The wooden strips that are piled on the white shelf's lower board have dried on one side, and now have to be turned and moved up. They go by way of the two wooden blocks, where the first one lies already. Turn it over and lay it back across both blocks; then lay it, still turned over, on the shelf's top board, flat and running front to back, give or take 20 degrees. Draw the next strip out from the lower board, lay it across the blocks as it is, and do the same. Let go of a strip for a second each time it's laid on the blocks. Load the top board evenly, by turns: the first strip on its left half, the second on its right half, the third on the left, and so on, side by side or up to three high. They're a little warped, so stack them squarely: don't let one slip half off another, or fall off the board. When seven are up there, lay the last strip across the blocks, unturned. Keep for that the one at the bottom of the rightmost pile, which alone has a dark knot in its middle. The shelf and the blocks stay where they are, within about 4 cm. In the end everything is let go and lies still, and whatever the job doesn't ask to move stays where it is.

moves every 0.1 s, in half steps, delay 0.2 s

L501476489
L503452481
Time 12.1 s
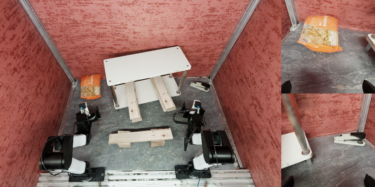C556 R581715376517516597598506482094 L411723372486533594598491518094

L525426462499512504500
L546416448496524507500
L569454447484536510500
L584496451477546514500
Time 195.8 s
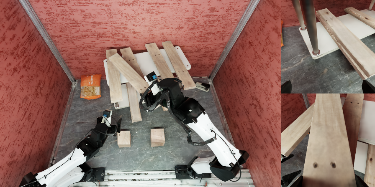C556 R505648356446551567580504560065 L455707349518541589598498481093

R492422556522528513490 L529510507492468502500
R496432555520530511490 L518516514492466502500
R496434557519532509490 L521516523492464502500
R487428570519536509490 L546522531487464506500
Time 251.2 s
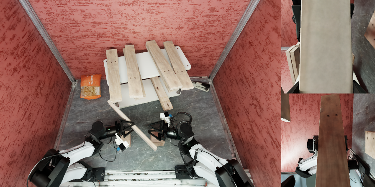C556 R508695326402501520500600497091 L489697330597503526498600496063

L502494506
L501498504
hold
hold
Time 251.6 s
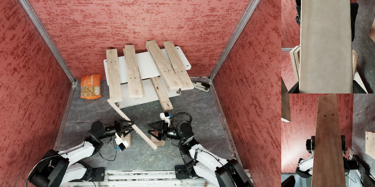C556 R508695326402501520500600497091 L489695330597501526499600498063

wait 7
R485498475502500499500
R470496450
R452500444501504498500
R449514462497510495500
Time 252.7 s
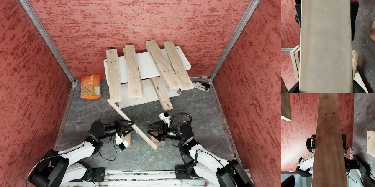C556 R507694323402499518499600499091 L489695331597501526499600498063

R466526497494516491500
R486524518496518491500
R500514523498514494500 L499502504
R500510515501508496500 L499502504
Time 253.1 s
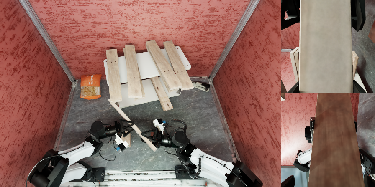C556 R499693314402500518499600499091 L490695330597502525499600498063

R498510509
R498508507
R499506504
hold
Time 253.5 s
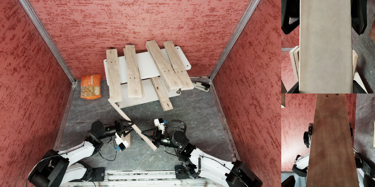C556 R499694316402501521500600499091 L489695331597502526499600498063

R498502501500498500460
R498500501500498500460
R500498500500498500474
R499498498498500501486
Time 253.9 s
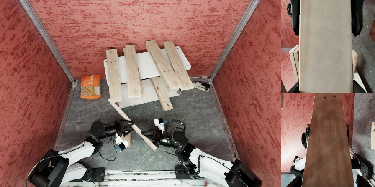C556 R499695317402501522501600500061 L489696331597502526499600497064

R499498498498498501487
R499498498498500501487
L500498500502500499531
L500498500502500499531
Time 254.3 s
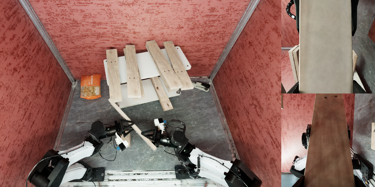C556 R499695317402501522501600500061 L489696331597502526499600497064

R500496500 L500500500500500500522
R499484498505500505490 L499506498
R499484498505500505490 L499506498
R499484498505500505490 L499506498
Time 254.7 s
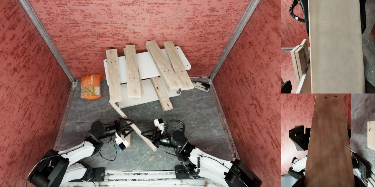C556 R499697317403504522504600497061 L490695331596501526500600498093

R500484500505500505490 L481506492
R500486500505500505490 L463506485
R500486500505500505490 L438506475
R500490500 L422510463495502503500
R501496502 L433518460491506504500
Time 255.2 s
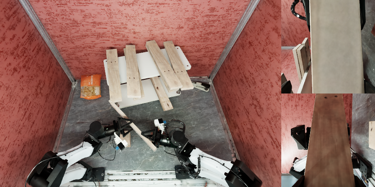C556 R499695316402502521502600498061 L485693331596499529501600501093

R505500505510498499490 L451516455471510508500
R508500506518494499490 L465522453449510511500
R514504505534490495490 L479512458435508511500
R518508506545484492490 L493502465428504511500
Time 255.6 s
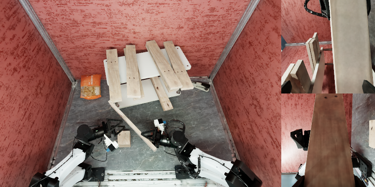C556 R499696316402504520504600498061 L474686327595497532502600505093

R521506501558480491490 L501510473418502511500
R521510494561476490490 L500522477412500513500
R520508491566472491490 L498524478412496513500
R520510489566470491490 L498518476414496512500
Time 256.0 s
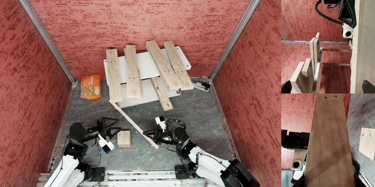C556 R503700319402507517510598516061 L473676324595504532500599488093

R520512491565470489490 L498520476418494511500
R518510491567470488490 L498522476418494511500
R519510493565470489490 L498532478418494511500
R519514495563470487490 L499536480418494511500
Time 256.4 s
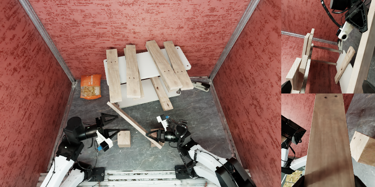C556 R507703320401510509513589543061 L472669322593515534498593463093

R521520494560470484490 L497542480422494510500
R521524492557470483490 L497544480424494510500
R522528490554470484490 L497548480426494509500
R524534488549470483490 L497550480426494509500
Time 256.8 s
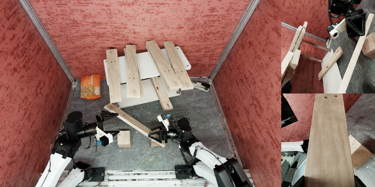C556 R510704322401515504514570570061 L472669323591527532498580440093

R527540485545470482490 L497556480428496509500
R526538483543468482490 L497560480427496507500
R527536478543466484490 L495566483429494506500
R526534474540466487490 L497566482431496506500
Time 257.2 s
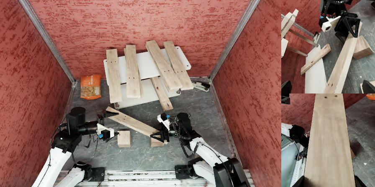C556 R513707325403524502514548587061 L472672323589536529498564424093

R527532470538466488490 L496566485433494505500
R527528470536468488490 L494566487433494505500
R526532472534470487490 L494566485433494503500
R526538474529472484490 L494564485435494503500
